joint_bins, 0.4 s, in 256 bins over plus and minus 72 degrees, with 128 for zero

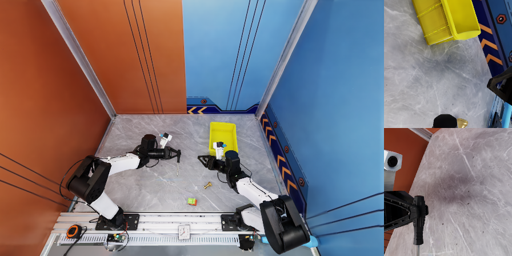R joints 17 67 20 25 -36 40, 279 -117 146, 55 78 -30, 35 -54 -76, 47. L joints -25 96 46 18 46 -39, 319 20 128, 23 -89 -38, -36 -45 82, 19. Camera -132 -68 881, 65 1 -76, 1 -100 -1

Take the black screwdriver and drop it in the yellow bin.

137 147 125 164 123 146 123 127 130 124 148 127 115 0
